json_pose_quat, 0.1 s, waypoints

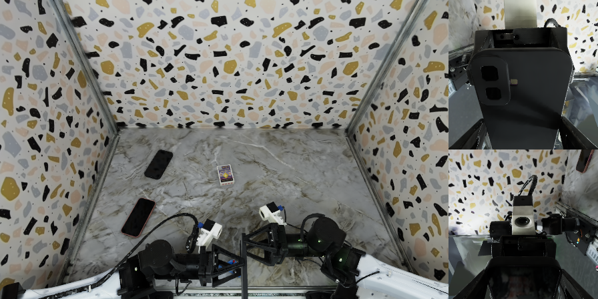R 90 -8 254, 0 100 -1, -2 -1 -100, 74. L 38 21 254, -2 -100 1, 0 1 100, 74. Camera -138 62 889, 65 -1 -76, 0 -100 1
{"right": {"position": [0.090, -0.008, 0.254], "rotation": [0.702, -0.712, 0.006, 0.005], "gripper": 0.074}, "left": {"position": [0.038, 0.021, 0.254], "rotation": [0.711, 0.704, -0.006, -0.006], "gripper": 0.074}}

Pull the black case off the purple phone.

{"right": {"rotation": [0.702, -0.712, 0.001, 0.002], "gripper": 0.087}, "left": {"position": [0.038, 0.021, 0.255], "rotation": [0.712, 0.702, -0.006, -0.002], "gripper": 0.050}}
